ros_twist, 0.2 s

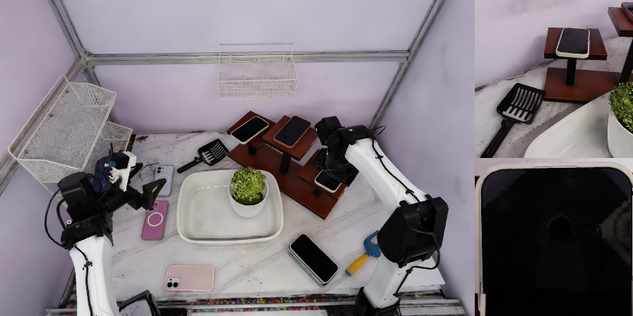R 383 -262 184, 26 -25 -93, -66 -75 1, 75. L 307 290 299, 78 -59 -22, -60 -80 2, 89. Camera -116 57 878, 64 -1 -77, -2 -100 0

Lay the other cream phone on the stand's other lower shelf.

right_twist: {linear: {x: -0.001, y: 0.001, z: -0.017}, angular: {x: 0.00, y: -0.02, z: 0.00}}
right_gripper: {position: 0.063}
left_twist: {linear: {x: 0.000, y: 0.000, z: 0.000}, angular: {x: 0.00, y: 0.00, z: 0.00}}
left_gripper: {position: 0.089}
